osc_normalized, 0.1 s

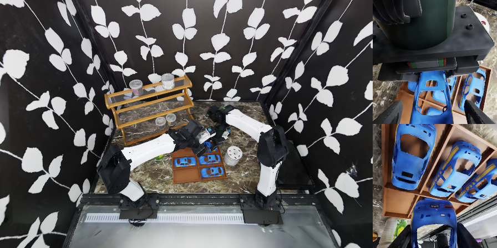R 269 -62 122, -22 29 -93, -86 -50 5, 50. L 243 -19 169, 29 -57 -77, -90 -44 -2, 74. Camera -158 75 873, 61 0 -79, 1 -100 1

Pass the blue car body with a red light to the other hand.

[0.000, 0.000, 0.000, 0.000, 0.000, 0.000, 0.81, 0.000, 0.000, 0.000, 0.000, 0.000, 0.000, -0.58]
